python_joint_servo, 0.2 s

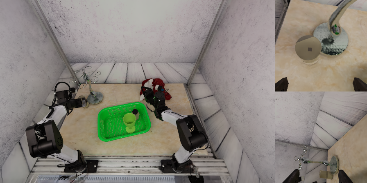R joints 22 94 50 40 -12 74, 452 -99 240, 84 53 -7, 8 -25 -96, 61. L joints 19 89 60 -17 15 5, 413 400 148, 72 -3 -70, 8 -99 13, 94. Camera -139 -59 888, 67 1 -75, 0 -100 -1
right.servo_j([0.380, 1.644, 0.870, 0.691, -0.212, 1.297])
right.gripper.move(0.061)
left.servo_j([0.324, 1.550, 1.040, -0.302, 0.270, 0.086])
left.gripper.move(0.094)

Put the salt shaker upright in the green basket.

right.gripper.move(0.060)
left.servo_j([0.335, 1.568, 1.033, -0.207, 0.212, 0.152])
left.gripper.move(0.096)
